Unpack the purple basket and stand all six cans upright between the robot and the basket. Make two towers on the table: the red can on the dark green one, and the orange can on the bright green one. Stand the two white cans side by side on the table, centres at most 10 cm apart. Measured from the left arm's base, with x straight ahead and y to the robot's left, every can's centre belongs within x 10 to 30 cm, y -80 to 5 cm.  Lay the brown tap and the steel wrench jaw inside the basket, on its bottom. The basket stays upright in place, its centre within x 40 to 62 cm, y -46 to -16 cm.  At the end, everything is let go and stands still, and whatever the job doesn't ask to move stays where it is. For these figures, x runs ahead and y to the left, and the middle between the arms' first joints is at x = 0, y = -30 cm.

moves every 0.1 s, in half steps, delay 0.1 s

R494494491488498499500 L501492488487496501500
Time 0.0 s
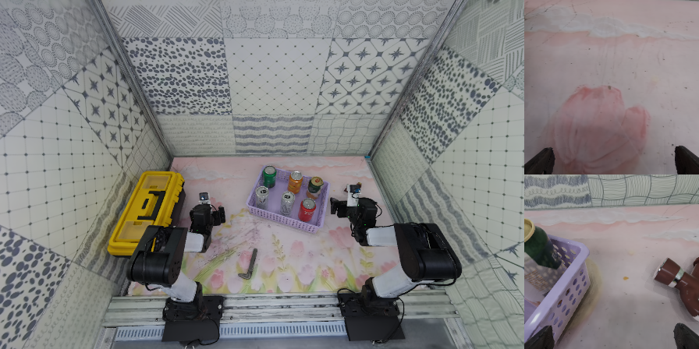C551 R588701383491542590600505508087 L442710372489553584599500513088

R490488481476496499500 L501484474477494501500
R474458480466486497500 L542456468471504502495
R462426488466478497500 L577436465467516501495
R453436488454464496500 L616446453452540504500
R452468478442454496500 L629464439439556508500
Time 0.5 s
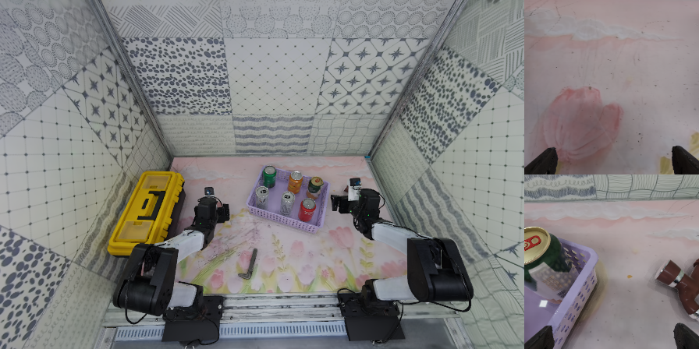C551 R586693383487553584599505512087 L452700370496560580600500505083

R460484477432450492500 L626460437432564510500
R464486478431446487500 L624446436434570513500
R463480480435446480500 L613424456446564513500
R458470477440446475500 L607414469456558513500
R436462495456450474500 L594424491473544511500
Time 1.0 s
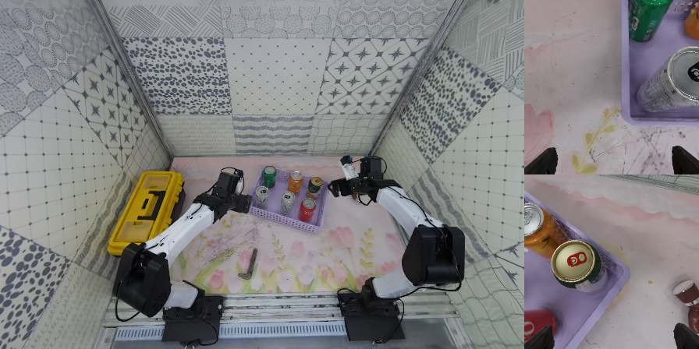C551 R580681389473576559593504538087 L479680368521578559594500467083

R415456515472452476500 L584430510489530506500
R426482513485468485500 L556474508495516503500
R451510508491484492500 L533502507497508504500
R485522495493494496500 L512516501
R497516495495498497500 L506510501
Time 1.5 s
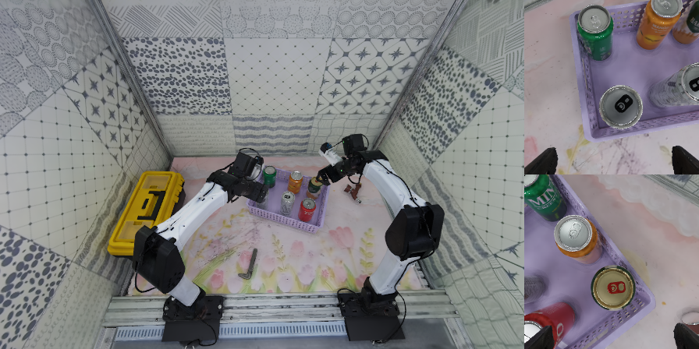C551 R566674394469584544582500558087 L493670371528581551588500452083

R501510496 L504504501
R501508496
R501508496
R501508496
R501508496
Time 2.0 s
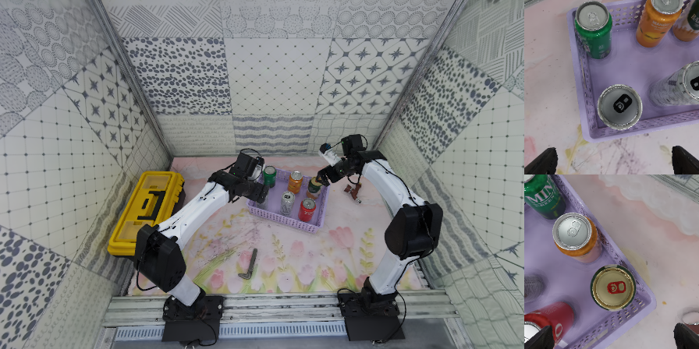C551 R566675394470585543581500558087 L494670371528582551588500452083

R501506496
hold
hold
L500496502
L500496500
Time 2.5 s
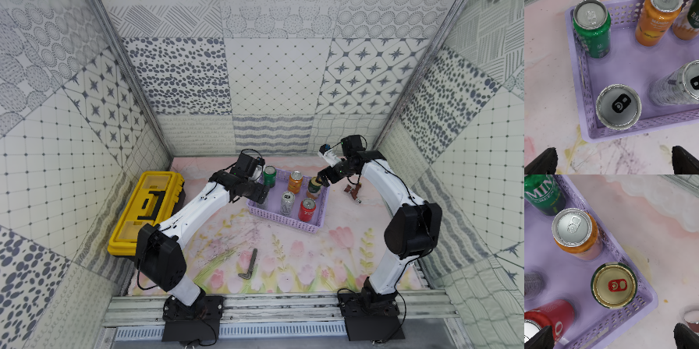C551 R566676394470586542581500558087 L494671371528582550588500452083

L500496500
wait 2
R496520507 L507518508
R493540513 L516536514
R489570522 L526564524
R488586530 L530588531
R482586537 L527596534
R477576542507502504500 L525592538
R475554542509502504500 L519568537505496497500
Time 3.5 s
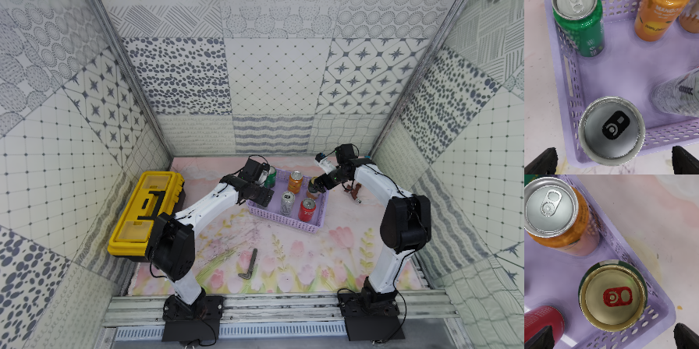C551 R565692396471588538581502558087 L499684375527584548587500450083

R478540538511502504500 L516552532507496495500
R484518529509502504500 L510530522507496495500
R488504520507502504500 L503518513505496497500
R491498514505502503500 L499510506
R492496511 L498512502
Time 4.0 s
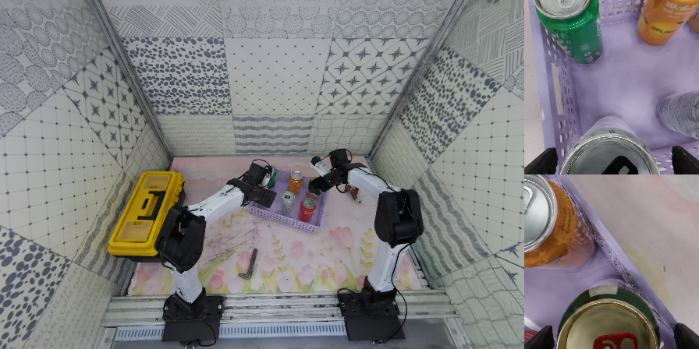C551 R563699400470587540581501558087 L501691379529582550587500450083

R492496509 L496512501
R492496507 L496512499
R493498505 L496514499
R495500503 L496512497
R498500502502500500460 L498508500498498500460
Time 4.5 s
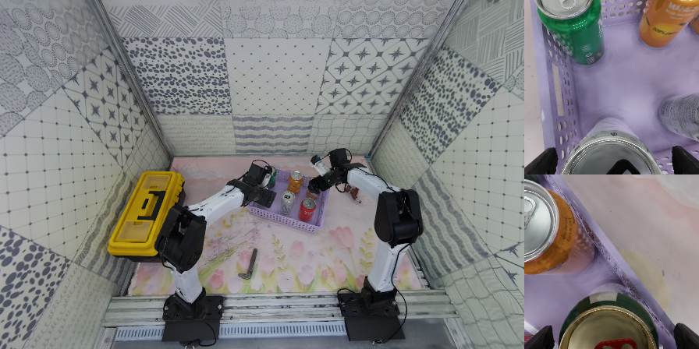C551 R562699401470586542582501558087 L501692379528582550587500451083

R498502500500500500460 L498504500500498500460
R500504500500500500479 L498500500500500500475
R502504500500500498483 L500502500500500500483
R502504500500500498483 L500500500500500500483
R502504500500500498483 L500500500500500498483
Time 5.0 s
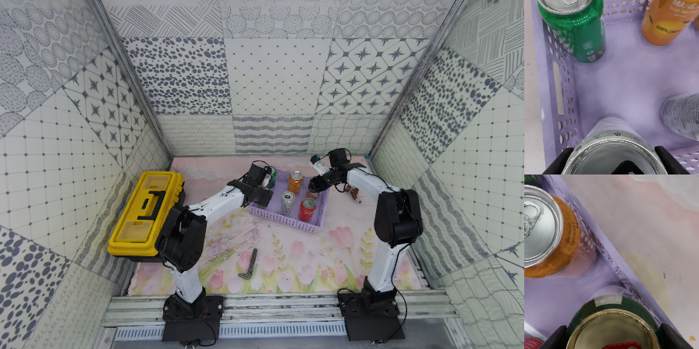C551 R562698401469585542581501558065 L501693379527582550588500452057

R500452492502502500490 L498464500
R497398485504504501490 L498426500498498500490
R494352460502508500490 L498384500496498501490
R490310439502510502490 L500342508498496502490
R491270435515510505490 L501304515512496492490
R498250434523508507490 L494292509521498488490
R525296432525502507490 L462350478516500491490
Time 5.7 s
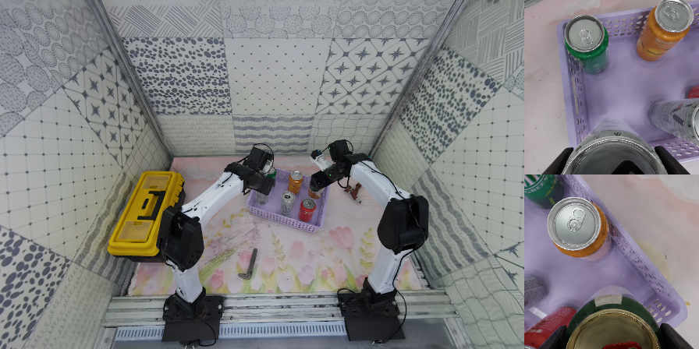C551 R560681393473589538584502554065 L501673381526583550589500453057

R550354427523496509490 L433396451514502493490
R587424416521498507490 L402430424516500493490
R614466416523500505490 L379442415520496492490
R608504406524502503490 L386462412524494491490
R583518409532502503490 L403478416529492488490
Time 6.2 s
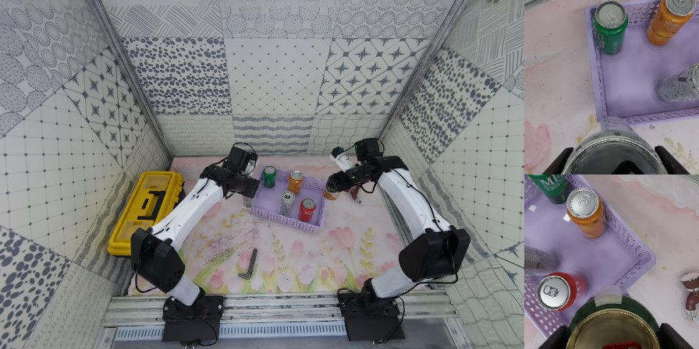C551 R574667377474586543587501550065 L484666369524583550590500457057

R548538408534498503490 L439512420532492486490
R529550410532496505490 L464536427529492488490
R520552435530496504490 L486544450527494487490
R517552459530496504490 L496540472527496489490
R507534487528496504490 L504520499525498489490
